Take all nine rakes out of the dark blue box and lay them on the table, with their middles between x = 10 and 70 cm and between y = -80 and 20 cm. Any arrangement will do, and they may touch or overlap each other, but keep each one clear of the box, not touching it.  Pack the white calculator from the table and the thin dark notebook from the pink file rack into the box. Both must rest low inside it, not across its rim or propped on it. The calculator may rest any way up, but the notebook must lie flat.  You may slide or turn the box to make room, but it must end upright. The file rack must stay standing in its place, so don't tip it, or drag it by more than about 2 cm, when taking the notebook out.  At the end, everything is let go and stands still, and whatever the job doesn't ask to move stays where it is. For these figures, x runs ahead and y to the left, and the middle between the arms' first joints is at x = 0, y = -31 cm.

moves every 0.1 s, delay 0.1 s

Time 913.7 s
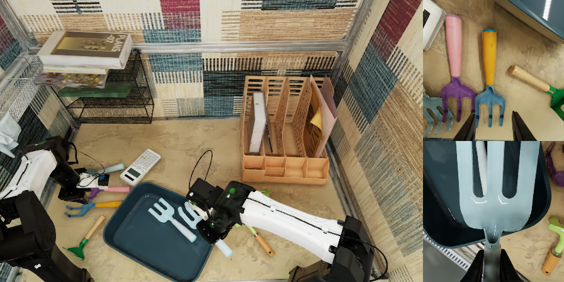C551 R506693314481598500579515560019 L392700352515599499507497400040

R578497519505517502490
R579500517504515501490
R580503512502513500490
R579506510501511500490
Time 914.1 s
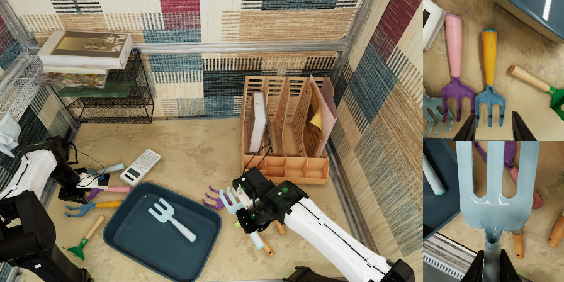C551 R532693323479597512591515538019 L392700352515599499507497400040

R577511508501510500490 L513496497500505499500
R573516507501510501490 L526491494500509499500
R563531506501503502490 L548487489500516499500
R553544509502495502490 L564485483499521498500
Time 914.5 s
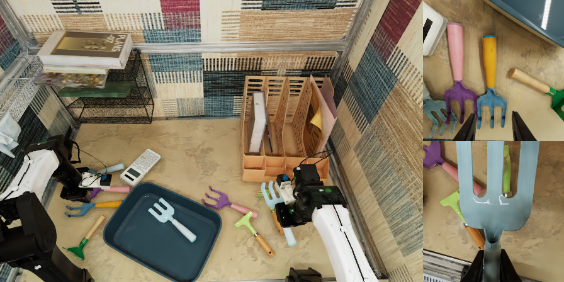C551 R557697326483597515597515518019 L396698352514599500502499400040

R538555511502490502490 L572490477497522497500
R529558514505489501490 L573495475495520497500
R517548515507490500490 L573502475494518497500
R510538516509492499490 L573505476494516497500
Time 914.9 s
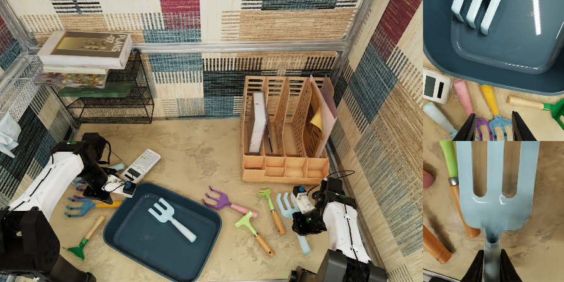C551 R570716325479597509597519517019 L420694348514599497473501404040

R505522516508495499490 L572507477495515498500
R502512514507497499490 L572509479496514498500
R501504511505498500521 L572511482496514498500
R501503509505499500521 L573512486496514498500
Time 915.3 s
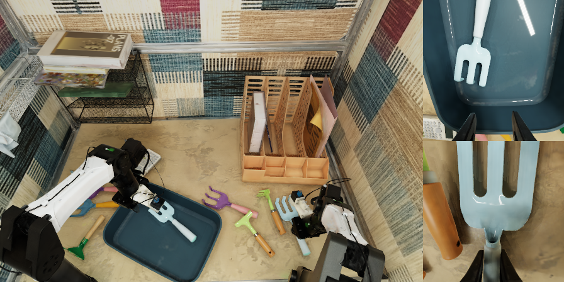C551 R572724327480597512596517522021 L447695340513599490449498414040

R501502508504499500518 L564510491496511497500
R499502503 L556507493497509497500
R498490500 L534505497498503498500
R497479499 L517504499
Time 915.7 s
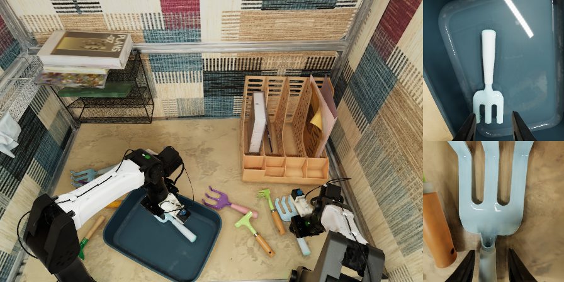C551 R573724329481597516596515524039 L465697337513598488436498423040

R497460499 L506505500497497499500
R498443501 L503504501497497499500
R497444498 L503504501497498499500
R494453492497500503500 L503504501497498499500
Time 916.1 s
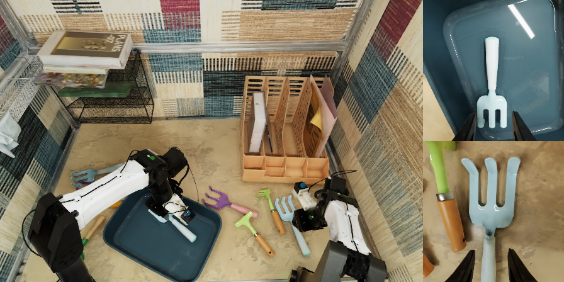C551 R574710333483596520596512525039 L467697336513598487436499423040

R492475486495500504500 L503504501498498500500
R493487487495500504500 L502503501
R495494490496500503500
R497494494
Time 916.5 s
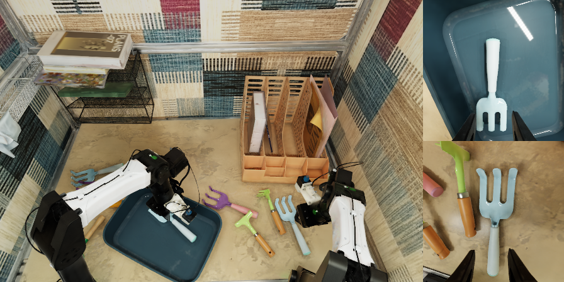C551 R573705330481597516596515524039 L468698336513598486437497422040

R498493497
R499493499
R499494500
R499496500
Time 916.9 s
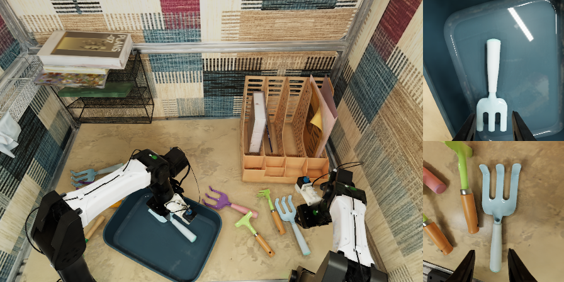C551 R572704329480597515596517524039 L468698337513598486438497422040

R499498499
hold
hold
hold
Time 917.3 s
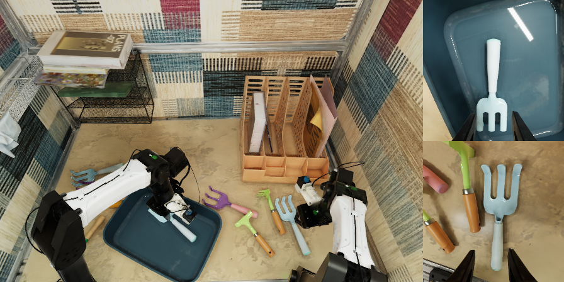C551 R572703329479597515596517524039 L468698337513598486438497422040

hold
L501513499
L503526498500501500500
L504542496499502500500
L505552495
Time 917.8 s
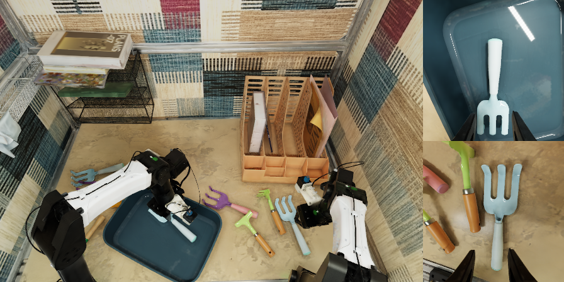C551 R572703329479597515596517524039 L468703336513598485438496422040

L506548496
L508540497501502498500
L509532499502502498500
L509530498502501498500
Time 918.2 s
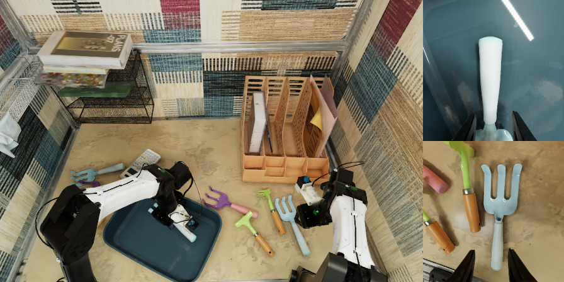C551 R572703329479597515596517524039 L469717336512598484437496423040

L506525497
L504520496
L502512497
L501508496
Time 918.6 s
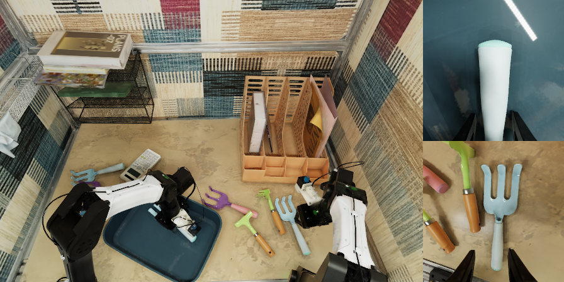C551 R572703329479597515596517524039 L470722335513598485437496423040

L501508496500500500461
L500508496500501500461
L498508494499501501482
L497507493499501501482
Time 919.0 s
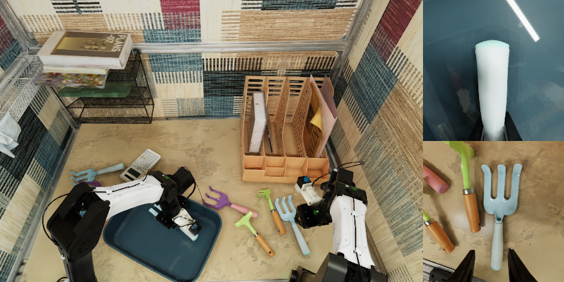C551 R572703329479597515596517524039 L471722336514598486437498422020

L497507493499501501482
L497495493
L497483494
L496467493
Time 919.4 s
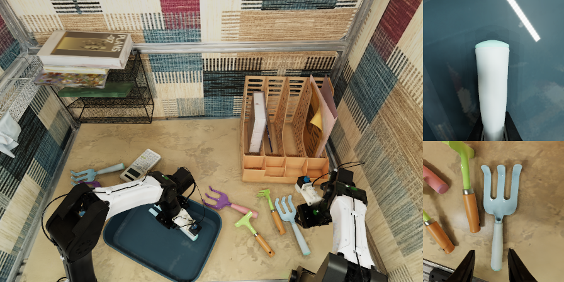C551 R572703329479597515596517524039 L471722336514598486437499423020

L496452493
L494433493
L490420490
L487424486
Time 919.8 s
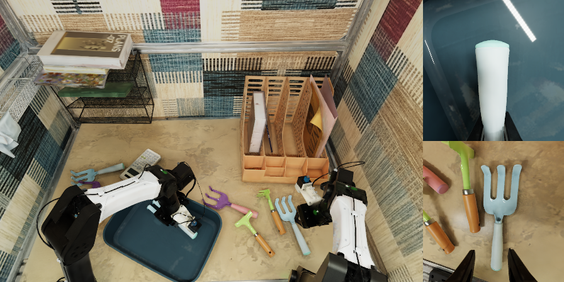C551 R572703329479597515596517524039 L471712335514598486436498423020

L484435484
L485459484497500503490
L488476487497500503490
L491485490
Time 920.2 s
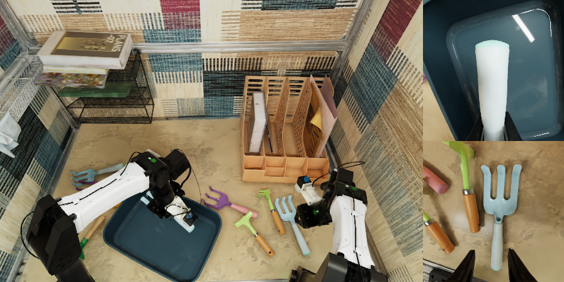C551 R572703329479597515596517524039 L469696333514598486436498423020

L494487494
L496487497
L497487498
L498487499
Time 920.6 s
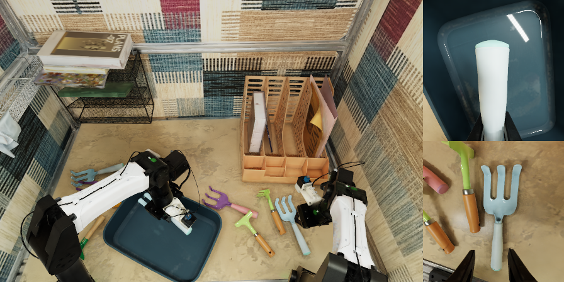C551 R572703329479597515596517524039 L467695332512598484436495423020

L499489500
L499494500
hold
hold
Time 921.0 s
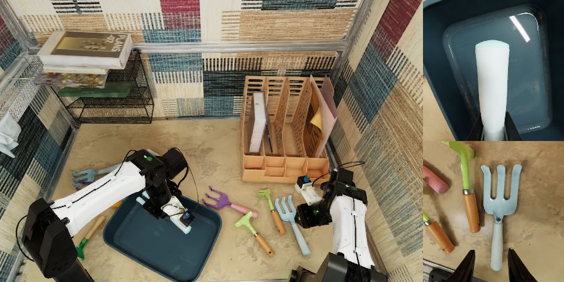C551 R572703329479597515596517524039 L467692331514598485436497423020

L500502501
L500502501
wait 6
L503502515501498500490
L507502530501495501490
L512502554502491501490
L513505569502488502490
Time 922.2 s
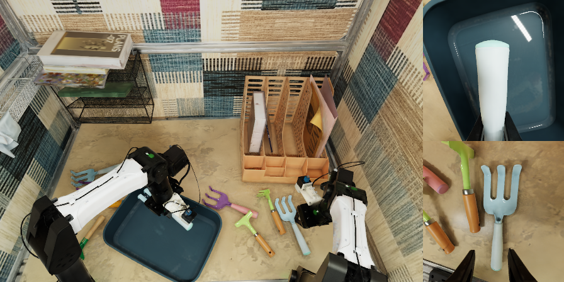C551 R572703329479597515596517524039 L469691336514598487438498422020

L512513575502486503490
L511519572501485504490
R497492512504501497500 L508535562499489504490
R494484523507502495500 L506549553497493504490
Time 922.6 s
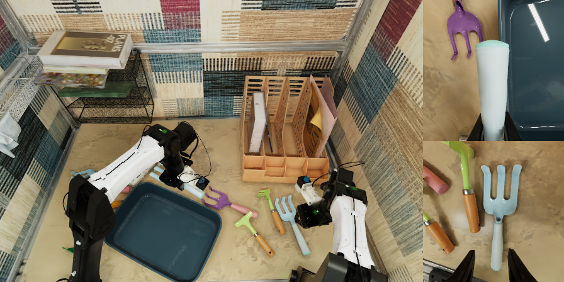C551 R572703329479597516596517524039 L477695365516599495450504413020

R490472542512504491500 L502559539495497504490
R488465555516507489500 L502563531495499504490
R488466563521511490500 L501553519497500502490
R491471566524515492500 L501543513
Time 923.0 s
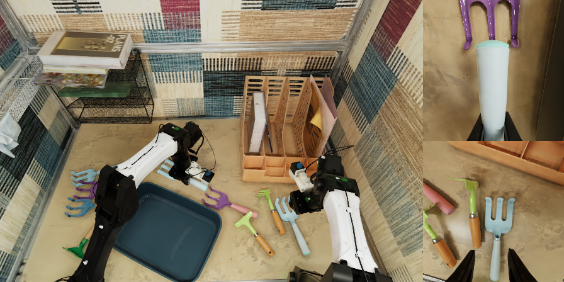C551 R566693344488594531596504526039 L477714374511599489454495411020

R493478567530518498500 L500527509
R493479571536520502500 L499521506
R492481574542520504505 L498516504500501500522
R489481575545519506505 L497514502499501501522
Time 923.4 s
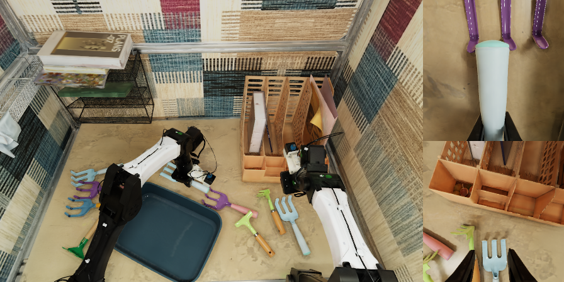C551 R562689363495582557599497512041 L478719376512599492454498411022

R491477572544518506500 L496513501498501501518
R493473568543517506500 L495513500
R499474549532513504500 L495501500499501501500
R502476530523509503500 L496489500
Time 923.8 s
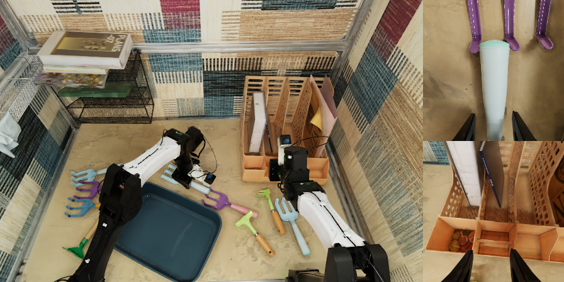C551 R558688381501559581600499500044 L478719376512599492454499411040

R504479516515506502500 L496469500501501499500
R503488508510505501500 L497450501503501498500
R502496504505504501500 L496449499503501498500
R501500503504503500500 L495448497502501498500
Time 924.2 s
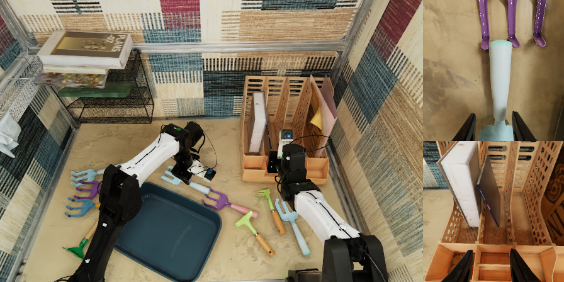C551 R559682385503549587600501496044 L479709378515599496454503411040

R500501502 L494464494
R500502501 L493477493
R500502501 L493491492
L495493495
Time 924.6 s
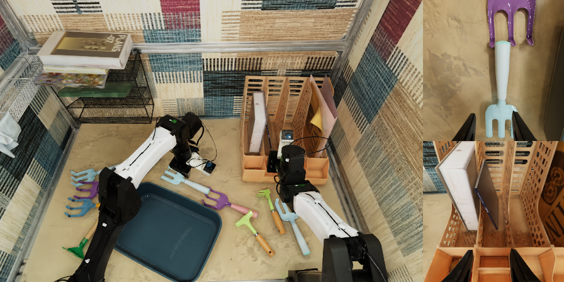C551 R559682386505547588600501494044 L479702378515599496454503411040

R499502500 L496492497
R499502499 L497492499
R499502499 L498492500
L499492500
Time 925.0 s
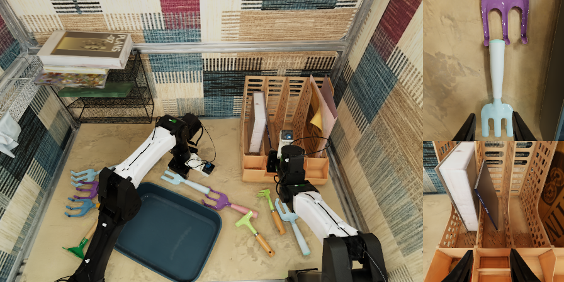C551 R559682386505547588600501494044 L478702377514599495453502411040

L501493500
L501495500
L501496500
L501497500
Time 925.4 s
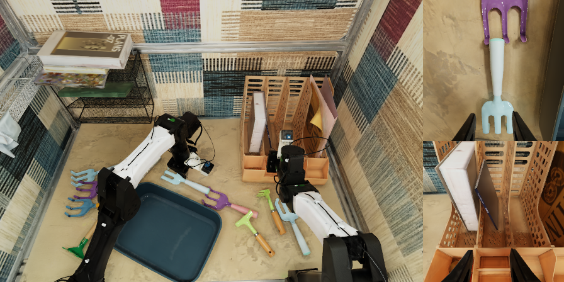C551 R559682386505547588600501494044 L477700377515599496453503412040

L501499500
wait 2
R502507512499496500500
R503514524499493500500
R505522543500488500500
